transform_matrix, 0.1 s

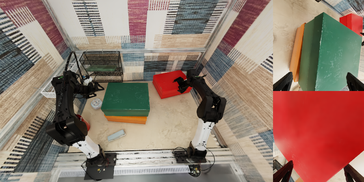R 541 -329 134, 52 24 -82, -68 -46 -57, 91. L 376 323 282, 40 -55 -73, 6 -78 62, 93. Camera -42 57 796, 63 -1 -78, -3 -100 -1
right matrix: 0.515 -0.679 0.524 0.541 -0.853 -0.463 0.239 -0.329 0.080 -0.570 -0.818 0.134; gripper: 0.091
left matrix: 0.916 0.062 0.397 0.376 0.292 -0.780 -0.553 0.323 0.276 0.622 -0.733 0.282; gripper: 0.093

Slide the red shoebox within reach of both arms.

right matrix: 0.668 -0.619 0.413 0.531 -0.744 -0.563 0.360 -0.323 0.010 -0.548 -0.836 0.100
left matrix: 0.916 0.063 0.396 0.376 0.293 -0.780 -0.553 0.323 0.274 0.623 -0.733 0.282
